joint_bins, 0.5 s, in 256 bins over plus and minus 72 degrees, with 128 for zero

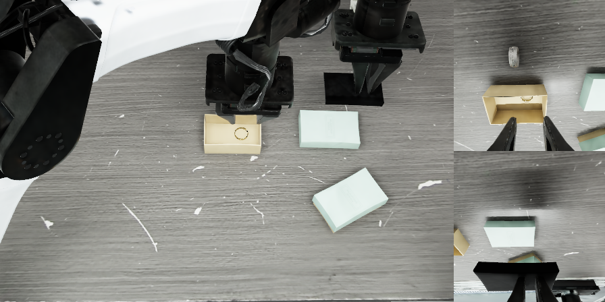R joints 21 118 96 -83 -6 22, 307 -171 94, -26 0 -96, -4 -100 1, 11. L joints -49 127 103 -63 -1 -48, 282 -23 58, 3 0 -100, -3 -100 -1, 27. Camera -122 14 733, 46 -2 -89, 0 -100 2

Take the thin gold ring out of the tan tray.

128 128 128 128 128 128 20 128 129 124 133 128 128 74
